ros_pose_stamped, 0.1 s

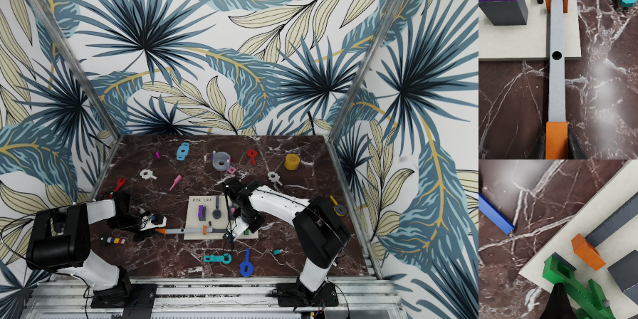R 224 -112 47, -1 -1 -100, 71 70 -1, 0. L 216 230 15, 2 -67 -74, -100 -2 -1, 18. Camera -113 -65 890, 62 -1 -79, -1 -100 1
right_pose: {position: {x: 0.2239, y: -0.1121, z: 0.0471}, orientation: {x: -0.387, y: -0.922, z: 0.005, w: 0.002}}
right_gripper: {position: 0.0000}
left_pose: {position: {x: 0.2156, y: 0.2296, z: 0.0151}, orientation: {x: 0.665, y: -0.653, z: 0.262, w: 0.249}}
left_gripper: {position: 0.0176}

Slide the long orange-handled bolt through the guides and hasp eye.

right_pose: {position: {x: 0.2228, y: -0.1098, z: 0.0411}, orientation: {x: -0.383, y: -0.924, z: 0.010, w: 0.003}}
left_pose: {position: {x: 0.2174, y: 0.2284, z: 0.0179}, orientation: {x: 0.664, y: -0.660, z: 0.259, w: 0.238}}
left_gripper: {position: 0.0031}
